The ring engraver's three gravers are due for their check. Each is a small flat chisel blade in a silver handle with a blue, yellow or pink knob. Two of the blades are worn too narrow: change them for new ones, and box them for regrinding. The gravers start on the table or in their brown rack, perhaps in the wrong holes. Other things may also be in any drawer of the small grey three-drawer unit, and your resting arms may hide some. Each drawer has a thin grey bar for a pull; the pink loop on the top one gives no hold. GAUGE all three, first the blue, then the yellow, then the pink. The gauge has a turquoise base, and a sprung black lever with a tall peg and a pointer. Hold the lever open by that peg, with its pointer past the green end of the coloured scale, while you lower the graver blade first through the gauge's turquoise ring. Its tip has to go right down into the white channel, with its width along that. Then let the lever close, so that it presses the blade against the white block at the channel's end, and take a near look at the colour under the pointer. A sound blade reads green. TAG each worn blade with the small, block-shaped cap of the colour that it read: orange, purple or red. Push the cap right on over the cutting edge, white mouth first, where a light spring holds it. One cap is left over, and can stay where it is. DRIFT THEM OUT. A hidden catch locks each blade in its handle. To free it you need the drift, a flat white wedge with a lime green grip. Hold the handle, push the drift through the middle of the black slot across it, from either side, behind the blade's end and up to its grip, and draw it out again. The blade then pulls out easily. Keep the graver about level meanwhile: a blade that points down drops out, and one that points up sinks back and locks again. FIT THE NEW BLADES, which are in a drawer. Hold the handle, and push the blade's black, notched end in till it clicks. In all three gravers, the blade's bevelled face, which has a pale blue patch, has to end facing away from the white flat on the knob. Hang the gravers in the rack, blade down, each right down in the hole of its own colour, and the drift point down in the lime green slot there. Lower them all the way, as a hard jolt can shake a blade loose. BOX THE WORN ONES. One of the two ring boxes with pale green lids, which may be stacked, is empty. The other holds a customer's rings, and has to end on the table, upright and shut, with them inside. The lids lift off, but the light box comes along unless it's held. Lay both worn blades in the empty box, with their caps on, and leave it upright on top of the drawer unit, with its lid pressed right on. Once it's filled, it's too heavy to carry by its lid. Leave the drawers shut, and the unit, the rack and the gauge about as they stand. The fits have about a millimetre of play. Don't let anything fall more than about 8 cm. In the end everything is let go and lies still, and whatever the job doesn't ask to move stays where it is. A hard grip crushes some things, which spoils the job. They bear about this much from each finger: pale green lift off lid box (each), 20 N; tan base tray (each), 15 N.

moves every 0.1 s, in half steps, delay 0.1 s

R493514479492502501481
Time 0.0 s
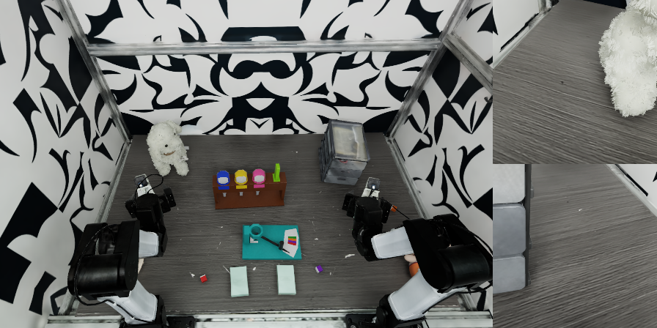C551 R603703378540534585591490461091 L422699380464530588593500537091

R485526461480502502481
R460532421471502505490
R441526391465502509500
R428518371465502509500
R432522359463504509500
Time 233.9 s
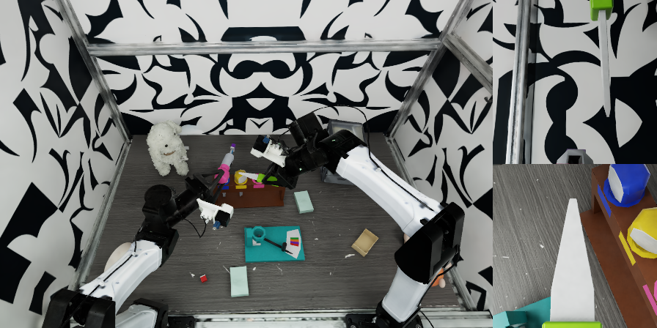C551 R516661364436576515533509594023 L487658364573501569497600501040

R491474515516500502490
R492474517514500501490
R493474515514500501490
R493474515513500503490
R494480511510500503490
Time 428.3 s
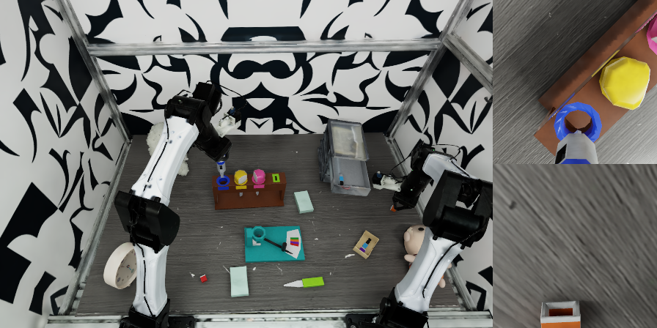C551 R636717376505600502558496581035 L484661388524593529573502432040

R491518498496498502500
R494518501
R498520499
R500518500496498502500
R500516500
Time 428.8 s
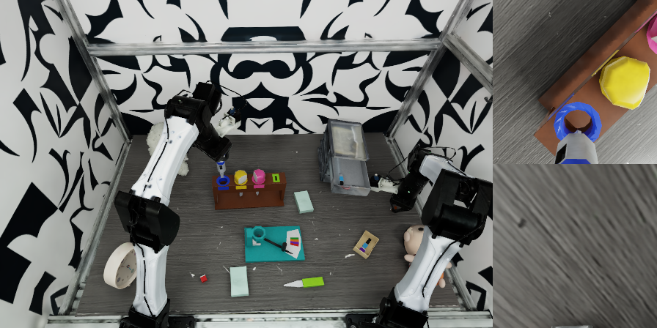C551 R635720375504600500558498582035 L484661387524593528573502432040

R500518500
R502508501
R502502504
hold
hold
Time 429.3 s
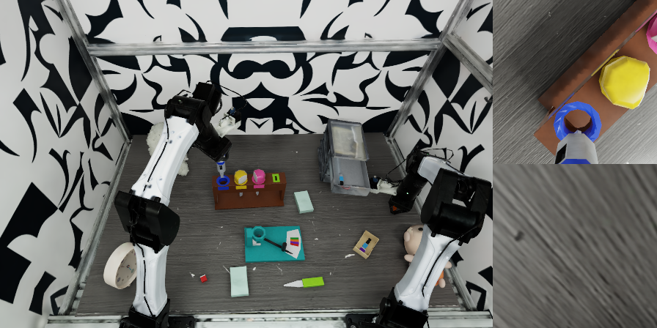C551 R635723375503600498558500582036 L484661387524593528573502432040

hold
R500500500499500502491
R500500500499500502491
R500500500499500502494
hold
hold
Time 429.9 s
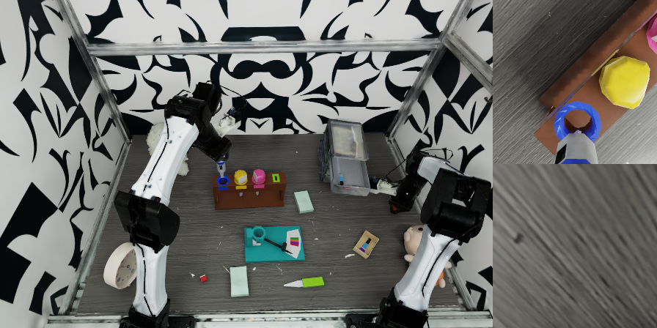C551 R635723375503600498558500582027 L484661387524593528573502432040

hold
R502496501500500500493
R499496502500500500493
R499496502500500500491
R500498500500500500495
R500498500500500500481
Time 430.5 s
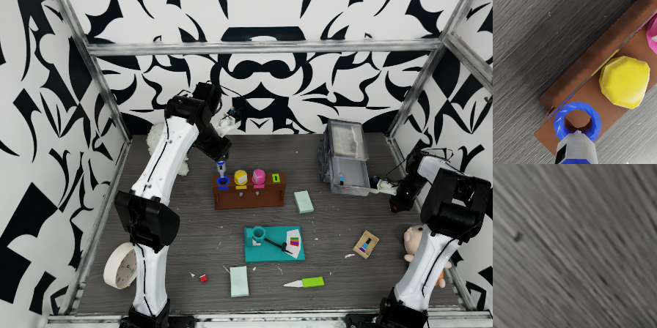C551 R635723375503600497558500582018 L484661387524593528573502432040

R500500500500500500483
R500500500500500500484
R500500500500500500484
R500500500500500500484
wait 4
R498496499 L506492499507508498490
R496490495497500500490 L510484497515514494490
R493472492 L508470473529524489490
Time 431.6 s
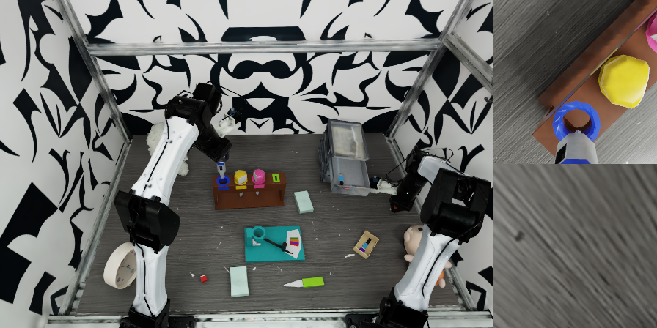C551 R635723375503600497558501582016 L484663387524593527572502431040

R492456491496500502490 L508446451541534483490
R494426498502500501490 L508426435552540479490
R496402505508502499490 L509412439560544475490
R502366514521504496490 L520424455567550476490
R504338521533508493490 L529440469571554477490
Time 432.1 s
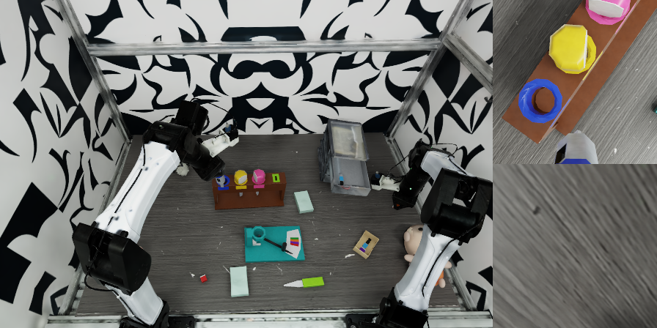C551 R635716375502600495558502582016 L483658371538585536557509419040

R502322524542506492490 L544458486580560479490
R497320523546506490490 L555462497589564480490
R465354531543492490490 L560460501599566483490
R435384541540482491490 L563452501606568484490
R394420552536466490490 L564444496613566484490
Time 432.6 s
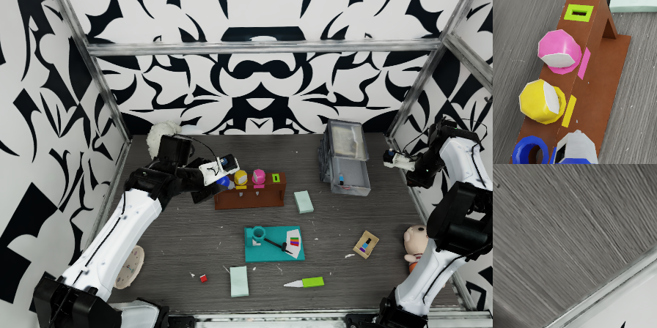C551 R634687380509598519556479580016 L488660361561564548529538412040

R364438561535454491490 L565438492618566485490
R351450554535450491490 L565436488622564486490
R353452545535450491490 L565434482625562489490
R353448535537450491490 L560436475628558488490
R351440531541450493490 L557438469630554489490
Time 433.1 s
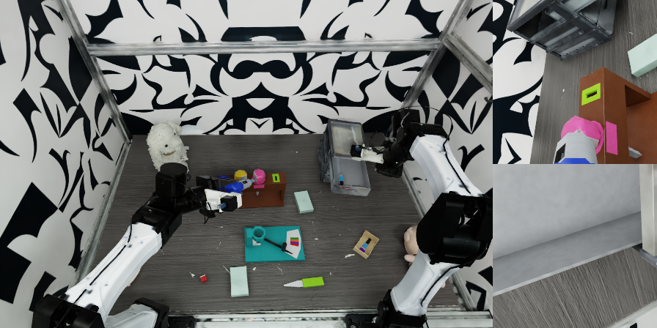C551 R607680388505594534528466590016 L496663357582532548504580440040

R352438521542450495490 L552446469619548491490
R351436513541450496490 L548458471607542492490
R351438503541452499490 L536468480583530494490
R350436495541452499490 L527476485563522493490
R352436481542452502490 L517476491542512495490
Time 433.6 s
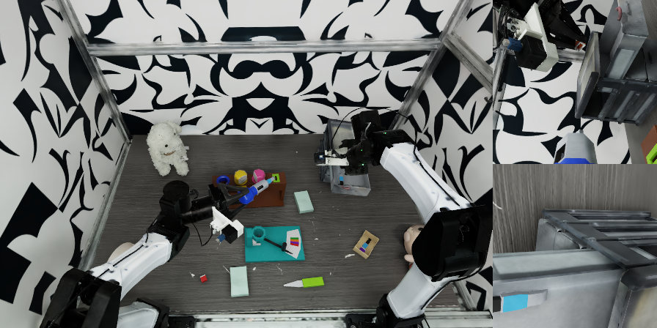C551 R576674389492587549495451587016 L504663352594508534496599488040

R353432474543452503490 L514480495529508495490
R358432461544454506490 L510484497518504496490
R362430453542456508490 L507488501512502497490
R381438451537462508490 L505492504508500496490
R402444454531468509490 L505492504507500498490
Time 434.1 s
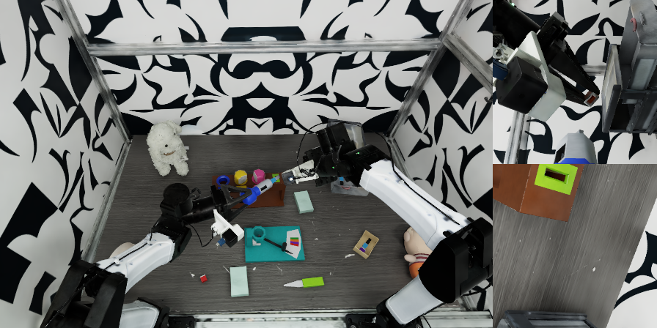C551 R545669379472578556467438571016 L505662351595503531497600500040

R435456467525480510490 L505494504507500498490
R456462478519488508490 L503494502507500498490
R476466492517494508490 L503494502
R487466500515498509490 L502494501
R494466505515500509490 L502496501
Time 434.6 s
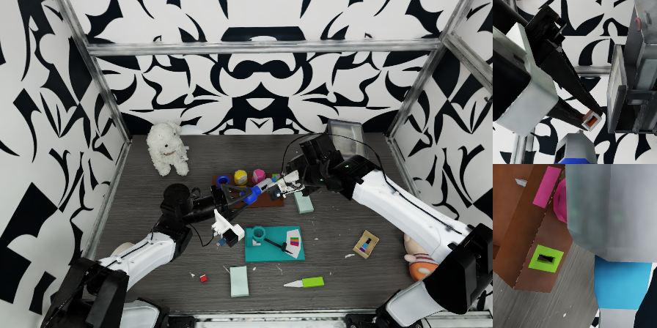C551 R534667372464575555458434562016 L506661351595501530498600502040

R496466505515500509490
R496468505514500508490
R498468503514502508490
R498468503514502508490
R496470505512502507490
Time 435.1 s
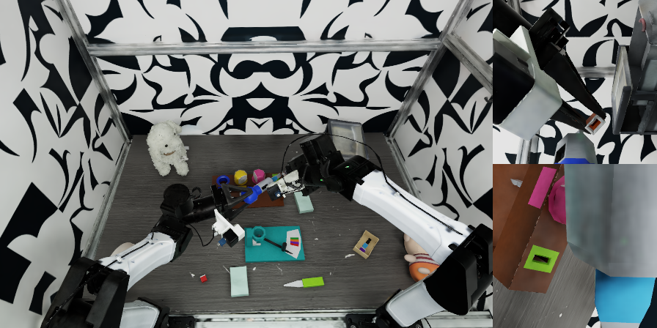C551 R534666372463574556458433561016 L506661351595501530498600504040

R496478505509502505490
R496490505505502504490
hold
hold
hold
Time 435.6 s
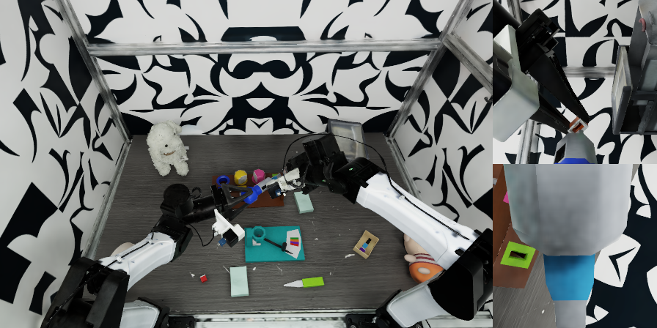C551 R533662373461570560460428557016 L506661351595501530498600504040

hold
R498502496499500502490
R495502494499498502490
R492500491
R489498491500496500490
R491496493
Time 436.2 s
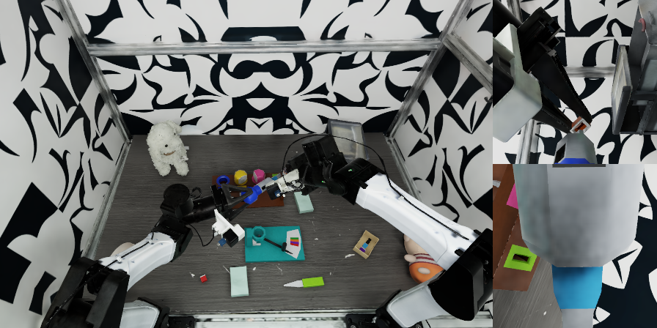C551 R532663372460570560460428557016 L506661351595501530498600504040

R495496496
R500496500
R500496500
hold
R500496500
R500496500
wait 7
R500496500
hold
hold
hold
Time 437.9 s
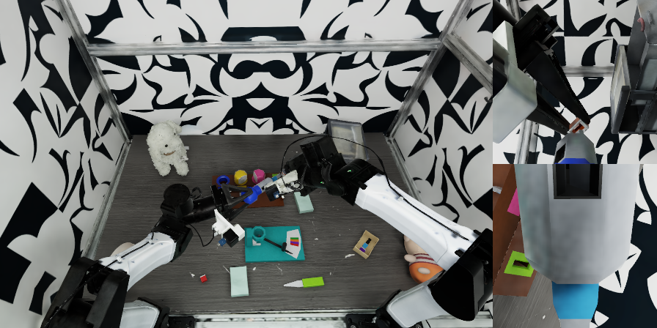C551 R531663371460570559460428557016 L506661351595501530498600503040

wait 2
R498500499
hold
R495500496
R494502495500498500490
R495502496
hold
R497502498
R495502496
R494502495500498500490
R494502495
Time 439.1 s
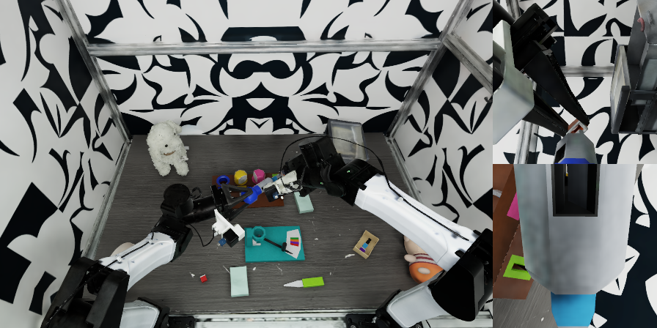C551 R530662370459570559459428557016 L506661351595501530498600503040

R494502495
R494502495500498500490
R492502494
R492502494
R491502493
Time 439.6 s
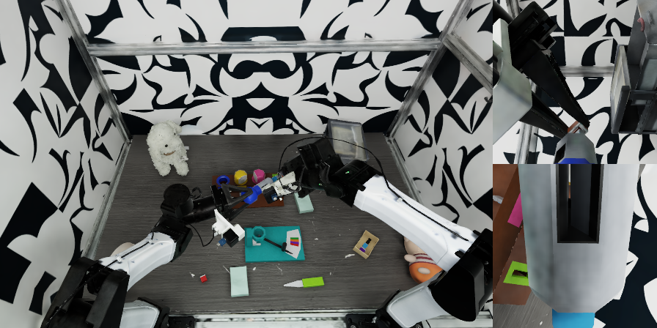C551 R529662370459570558458428556016 L506661351595501530498600503040

R491502493499502502490
R492502494
R492502494
R491502493
R487502490
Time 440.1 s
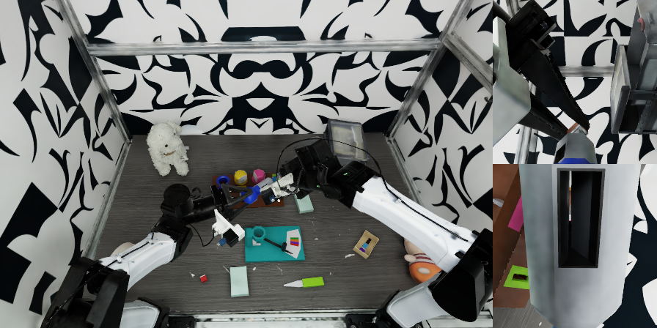C551 R528662369459570559458428556016 L506661351595501530498600503040

R486502489
R484502488
R481504485
R478504483496496505490
R479504484496496505490
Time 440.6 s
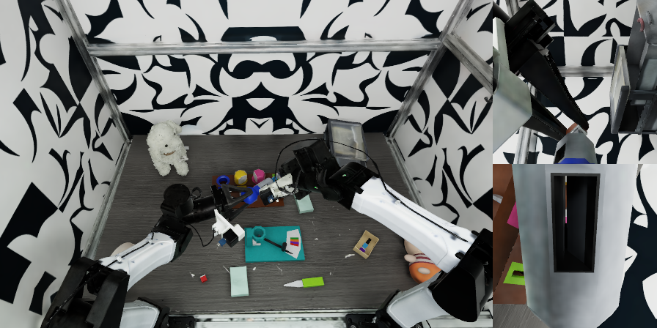C551 R528662369461569561459428556016 L506661351595501530498600503040

R479504484496494505490
R481504485495494506490
R481504485495494506490
R481504485495494506490
R481504485495494506490
R481504485496494505490
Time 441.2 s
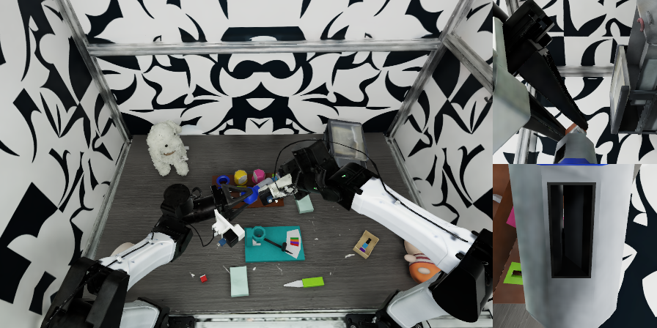C551 R528662368462569561459428556016 L506661351595501530498600503040

R485504491496494505490
R485504491496494505490
R486504492496492505490
R488504493498492503490
R492504497498492503490
R496504499498492503490
R499504502498494503490
R502504504498494503490
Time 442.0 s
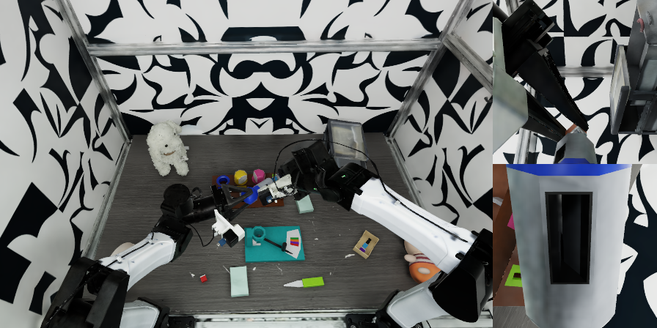C551 R528662368461569561460428556016 L506661351595501530498600503040

R502504504498494503490
R503504502
R502504504
R502504504
R502504504
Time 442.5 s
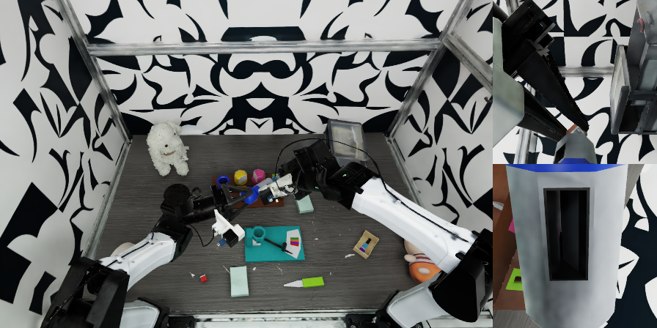C551 R528662368460570559460428557016 L506661351595501530498600503040

R502504504
R503504502501498498514
R503504502
R503504502500500497518
R512504507502504494506
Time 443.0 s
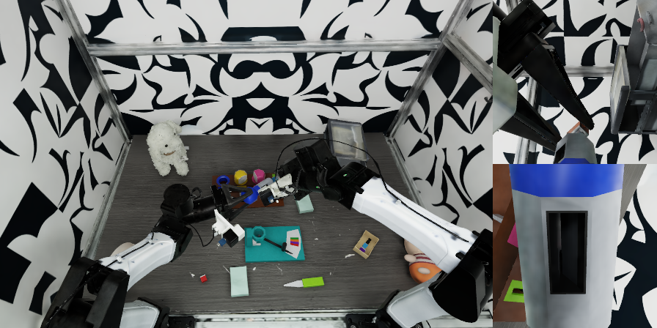C551 R526662367455569557460428556029 L506661351595501530498600503040

R519504508501508493500
R523504503501508493500
R530492491499508492500
R537482478497506490500
R546466480499506492500
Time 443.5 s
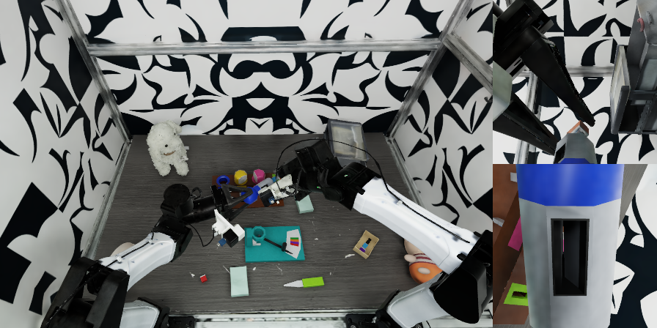C551 R526661366455569556459428556033 L506661351595501530498600503040

R551452484501508493500
R541454496502508494500
R532458507502508497500
R524476508502508497500
R519490508501508496500
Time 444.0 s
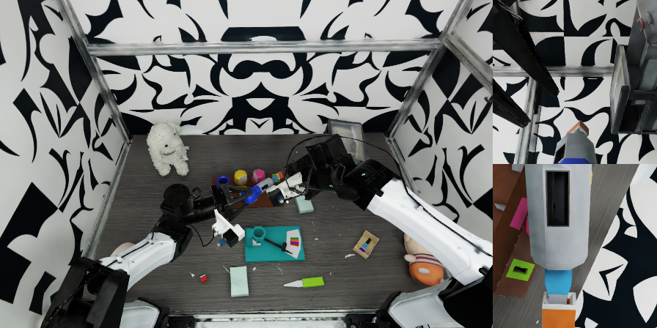C551 R531654363455569557459427555033 L506661351595501530498600503040

R516494505499506494500
R516494505501506496500
R515492507501506496500
R515492507500506497500
R514490508501506498500
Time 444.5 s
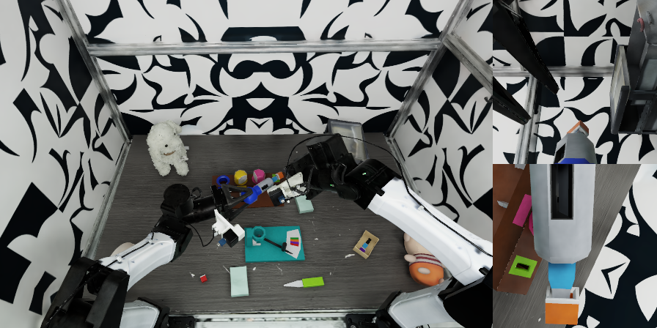C551 R531654363456570557458428556033 L506661351595501530498600503040

R511492509501506498500
R506498505
R503502502
hold
hold
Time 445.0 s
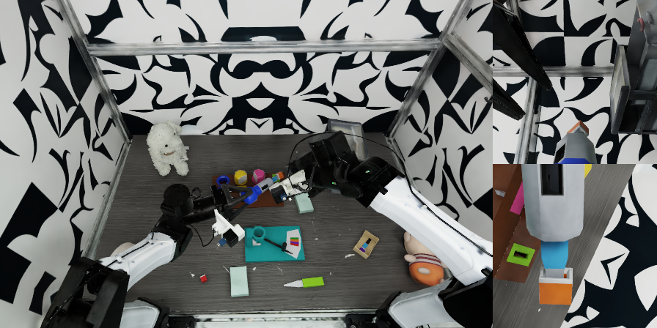C551 R533653364458569558459428556033 L506661351595501530498600503040

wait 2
R510524477484496495510
R523546454467492487510
R546572422441488482505
R561588395419484483500
R569604382403484491500
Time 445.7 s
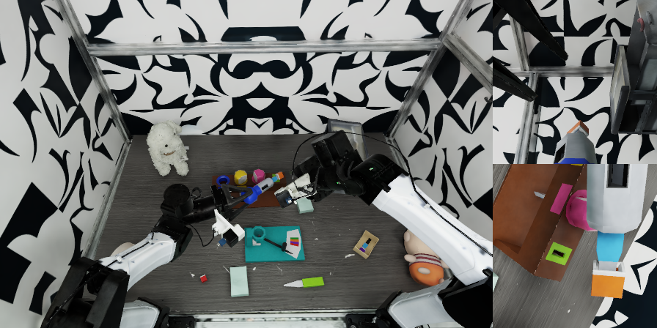C551 R538657359461579548455439565043 L506661351595501530498600503040

R571612373396484500500
R568612370395488515500
R565612368394492526500
R562610371399500535500
R558598380406508543500
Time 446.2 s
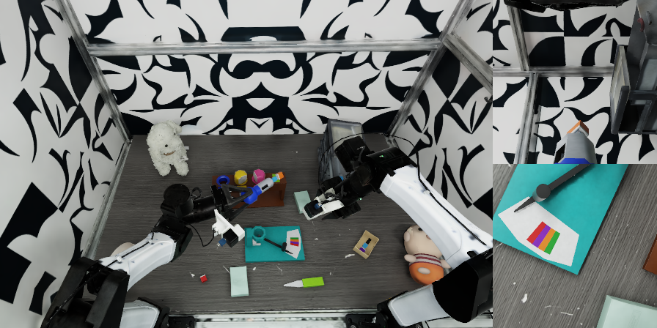C551 R556675343459591500458481589043 L506661351595501530498600503040

R540574399425510541500
R525550418443510534500
R505526441462504526500
R497512452471502521500
R491504460478500516500
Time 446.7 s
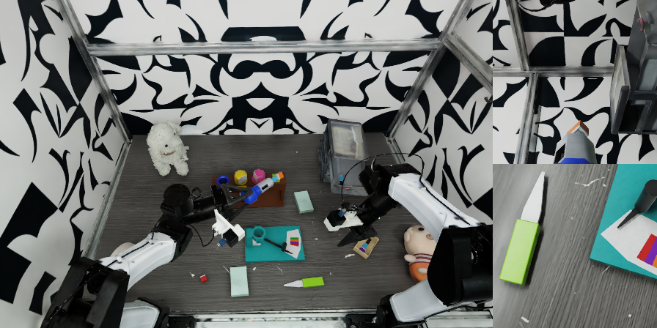C551 R566689332445580476468507594043 L506661351595501530498600503040

R491502463477500513500
R489500461479500511500
R490500464479500511500
R491500463478500508500
R491500463478500508500
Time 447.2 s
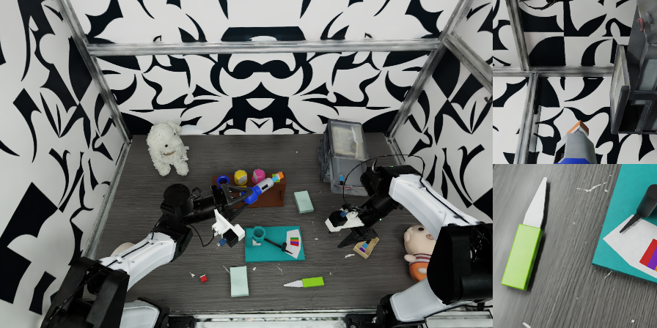C551 R566689331442577474468507594043 L506661351595501530498600503040

R493500469482500506500
R494498478488500506500
R496498489493500502500
R499498494
hold
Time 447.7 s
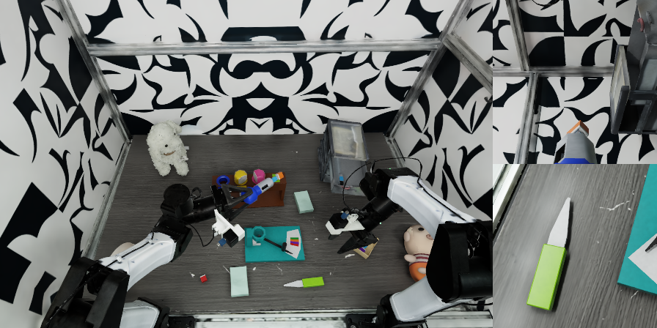C551 R565689327440573468467514594043 L506661351595501530498600503040

hold
hold
hold
R494514508507506501500
R485528513512514504500
R469554501519524508500
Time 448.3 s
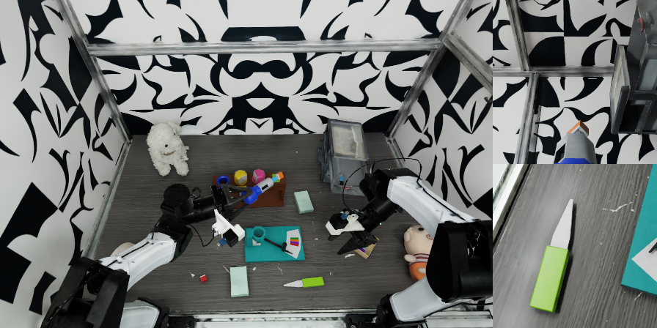C551 R565690326439572468468515594043 L506661351595501530498600503040

R455568496527534511500
R445578485531536512500
R440578489535538514500
R444570500535534517500
R448558508536528518500
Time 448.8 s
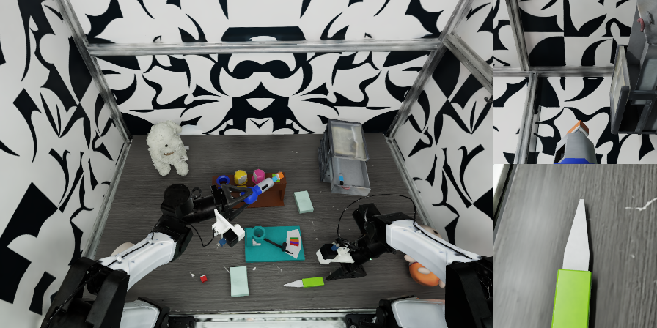C551 R558708313434572482483509598043 L506661351595501530498600503040

R456538524535520517500
R464524527529512515500
R473508535524510511500
R481500531517506508500
R485494529515504507500
